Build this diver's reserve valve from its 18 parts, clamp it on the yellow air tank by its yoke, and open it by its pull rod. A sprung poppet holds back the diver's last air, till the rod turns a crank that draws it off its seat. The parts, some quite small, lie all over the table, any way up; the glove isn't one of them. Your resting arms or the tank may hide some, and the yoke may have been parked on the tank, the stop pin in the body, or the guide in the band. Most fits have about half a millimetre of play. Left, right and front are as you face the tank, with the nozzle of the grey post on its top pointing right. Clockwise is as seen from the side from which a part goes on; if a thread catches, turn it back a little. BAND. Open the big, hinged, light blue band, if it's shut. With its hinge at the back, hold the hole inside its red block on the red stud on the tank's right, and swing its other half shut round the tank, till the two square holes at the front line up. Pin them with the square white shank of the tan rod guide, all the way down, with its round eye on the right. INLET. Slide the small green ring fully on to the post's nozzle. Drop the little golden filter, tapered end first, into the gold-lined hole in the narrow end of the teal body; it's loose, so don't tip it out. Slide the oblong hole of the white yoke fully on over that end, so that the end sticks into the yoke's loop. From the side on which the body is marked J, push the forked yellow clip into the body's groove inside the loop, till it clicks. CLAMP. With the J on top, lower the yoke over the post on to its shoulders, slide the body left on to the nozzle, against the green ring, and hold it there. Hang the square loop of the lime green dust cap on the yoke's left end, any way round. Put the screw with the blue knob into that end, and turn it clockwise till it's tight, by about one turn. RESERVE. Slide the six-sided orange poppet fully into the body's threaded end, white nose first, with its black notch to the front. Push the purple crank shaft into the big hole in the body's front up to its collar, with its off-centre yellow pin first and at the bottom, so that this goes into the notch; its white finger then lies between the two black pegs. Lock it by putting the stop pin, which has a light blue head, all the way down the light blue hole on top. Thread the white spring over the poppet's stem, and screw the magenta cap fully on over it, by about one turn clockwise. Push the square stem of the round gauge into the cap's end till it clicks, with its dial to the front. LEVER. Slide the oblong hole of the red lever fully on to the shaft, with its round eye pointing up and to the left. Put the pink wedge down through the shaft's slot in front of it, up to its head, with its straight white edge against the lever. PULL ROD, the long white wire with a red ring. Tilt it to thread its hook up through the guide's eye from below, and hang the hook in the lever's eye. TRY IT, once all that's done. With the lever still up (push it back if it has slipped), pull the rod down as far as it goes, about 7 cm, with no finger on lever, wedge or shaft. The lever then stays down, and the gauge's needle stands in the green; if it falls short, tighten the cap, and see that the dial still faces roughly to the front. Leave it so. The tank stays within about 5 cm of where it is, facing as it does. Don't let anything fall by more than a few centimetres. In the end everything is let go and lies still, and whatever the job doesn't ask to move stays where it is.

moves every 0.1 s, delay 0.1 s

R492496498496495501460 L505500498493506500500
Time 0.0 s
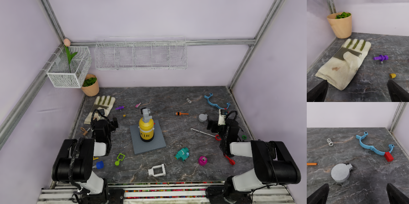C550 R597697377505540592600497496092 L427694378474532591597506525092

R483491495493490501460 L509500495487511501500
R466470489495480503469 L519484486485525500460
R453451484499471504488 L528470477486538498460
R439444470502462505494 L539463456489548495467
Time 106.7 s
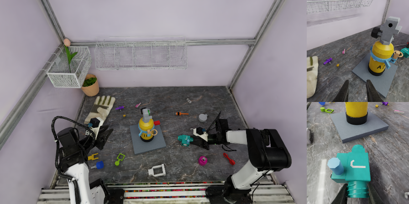C550 R555708347415549517519499598033 L448665344557530577580501440025

hold
R498490508499503501490 L499501508494500503500
R497480516498507502490 L497501516488499505500
R490460531498512505490 L495501534482501511515
R484445542498517507490 L492507546477501515515
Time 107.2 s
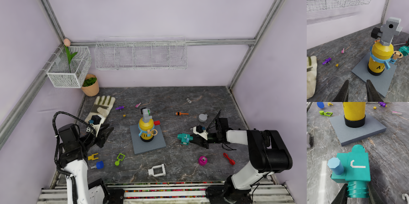C550 R554705349414548518521501598033 L449663347558535574579499439028

R477432546498519511490 L494519557474505521509
R474425546498521515490 L495528561473507525500
R473421540496520520490 L496539558475510529500
R473417535496519523490 L495546553477513530500
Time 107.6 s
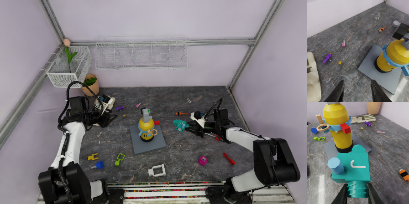C550 R545685359412538529533506594033 L449667369555561556573496432040

R474411527496516526490 L491558545478515531500
R475405521497514529490 L487565540479517530500
R478401512497510531490 L486568531482517527500
R480398505497508533490 L487568525484516523500
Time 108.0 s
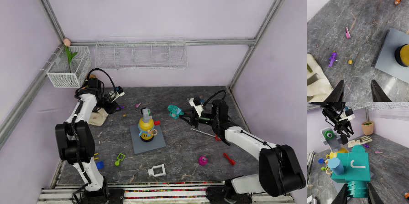C550 R534662364408520535539523589033 L449683389542584535562501422040

R484397495497504535490 L490559516488512517500
R486396488497501536490 L494550513492509512500
R491397479496498537490 L497540503494506507500
R495396473496495537490 L499535500495504504500
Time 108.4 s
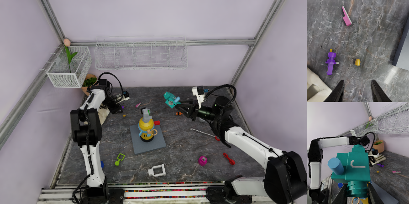C550 R526636359405495532527542587033 L447701396532592520552501415040

R501398465496492537490 L499524499497503503500
R506400460496489537490 L499518498497502502500
R511411460496488534490 L499514495497501502500
R514420461496488531490 L499513494496501501500
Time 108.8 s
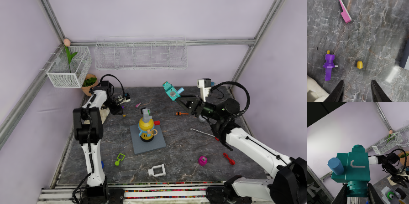C550 R522612347407470520501554584033 L447705398531593520550502413040

R515435468496491526490 L499513493496501501500
R514445473497493522490 L499512494496501501500
R514456480498495519490 L499511494496501501500
R514463486498497517490 L499509495496500501500
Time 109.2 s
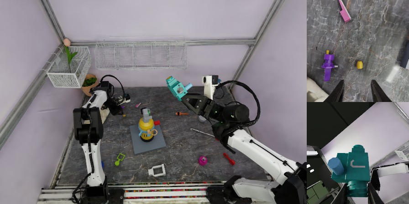C550 R523597335411454508478558579033 L447707397531593519549502413040

R513471494499500514490 L500505495
R512476499500503512490 L500502496
R511479502501505510490 L501500498
R511481503502506509490
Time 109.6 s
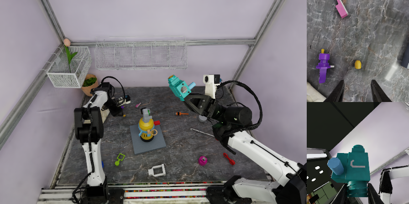C550 R524593332413450505470559575033 L447709396530594516549500413040

R510482503502506509490
R510482503502506509490
R509485503502506508490
R507489503501505506490
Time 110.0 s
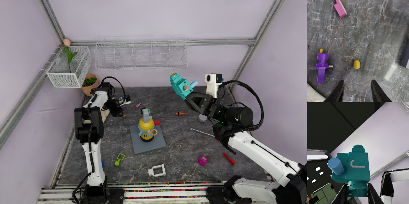C550 R525591332415447506469557576033 L447709396530594516549499413040

R504493503501504504490
R502497503500502502490
R500500502
R499502502
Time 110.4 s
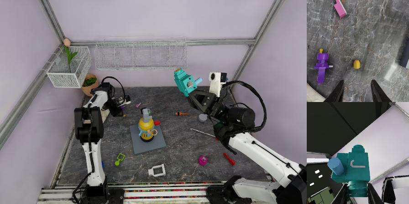C550 R526588332418443508469555578033 L447709396530594516549499413040

R498503501
R498503501
R498503501
R498503501
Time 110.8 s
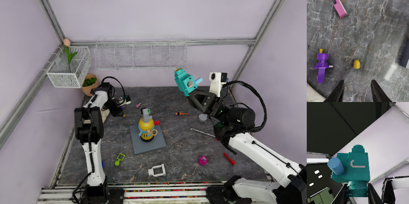C550 R527587333419442508469555578033 L447709396530594516549499413040

R498503501
R498503501
R499503501
R499503501
R499503501
R499503501
R499503501
R499502501
R499502501
R499502501
R499502501
hold
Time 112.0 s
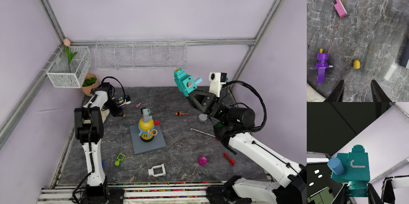C550 R526588332418443508469555578033 L447709396530594516549499413040

hold
L502506502
L504513504501500499500
L504513504
L504518503
L504520500
L503518498
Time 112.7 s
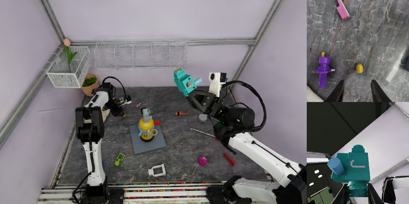C550 R526588333418443508469555578033 L448711398530594518549501413040

L503518498
L503516499
L503516499
L503517498
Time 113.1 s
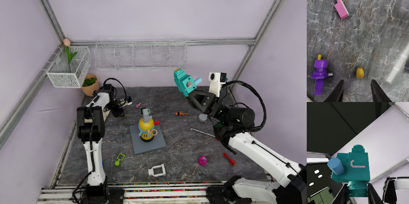C550 R526588333418443508469555578033 L448714398530594518549501413040

L503517497
L502516497
L502513497
L501511497
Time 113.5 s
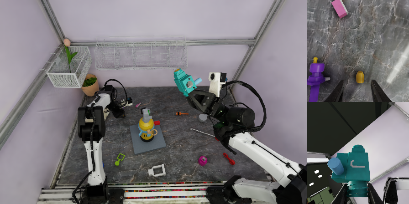C550 R526588333418443508469555578033 L449717399530594518549501413040

L501509496
L501509496
L501509495
L501509495
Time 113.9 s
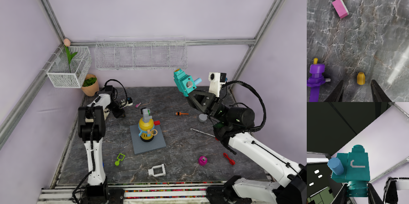C550 R526588333418443508469555578033 L449717399530594518549501413040

L501508496
L501505498
hold
hold
